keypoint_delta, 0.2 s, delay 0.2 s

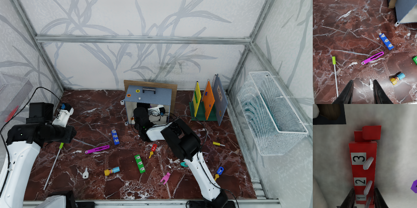R -44 739 674, 12 -1 99, 0 100 1, 25. L -352 663 402, 9 85 53, 98 1 -17, 31. Camera 902, 1 76 65, 100 -2 0

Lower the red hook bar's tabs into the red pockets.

R503508499501528501502478500 L500500500496500501505500499
